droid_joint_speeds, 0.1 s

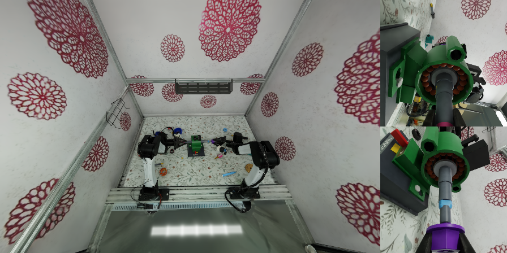R joints 1 104 37 38 -67 -90, 353 -141 106, 33 93 -18, 46 1 89, 25. L joints -6 124 46 73 83 -103, 351 99 106, 1 -100 0, 28 0 96, 18. Camera -137 65 878, 65 -1 -76, -2 -100 0

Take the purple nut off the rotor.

[0.00, 0.00, 0.00, 0.00, 0.00, 0.00, 1.00, 0.00, -0.01, 0.00, -0.03, 0.00, 0.08, 1.00]
